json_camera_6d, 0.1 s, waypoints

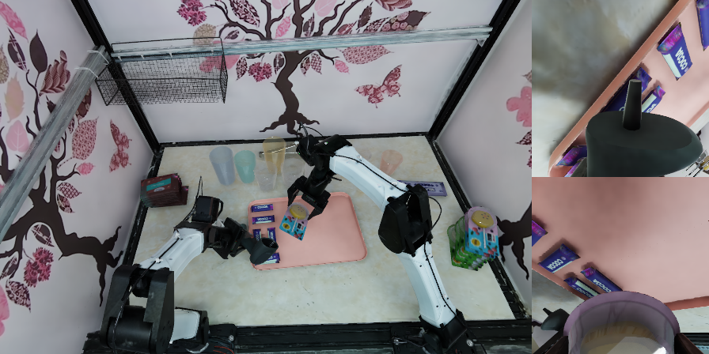R 106 99 888, -35 73 58, 80 55 -22, 68. L -61 194 888, 61 25 76, 44 -90 -6, 33. Camera 886, -5 -61 -79
{"right": {"position": [0.106, 0.099, 0.888], "rotation": [0.485, -0.393, 0.782, 0.803, 0.554, -0.220], "gripper": 0.068}, "left": {"position": [-0.061, 0.194, 0.888], "rotation": [-0.663, -0.367, 0.652, 0.438, -0.897, -0.059], "gripper": 0.033}}

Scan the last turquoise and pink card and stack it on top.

{"right": {"position": [0.099, 0.109, 0.876], "rotation": [0.527, -0.161, 0.834, 0.699, 0.641, -0.318], "gripper": 0.056}, "left": {"position": [-0.061, 0.195, 0.888], "rotation": [-0.657, -0.381, 0.650, 0.451, -0.890, -0.066], "gripper": 0.000}}
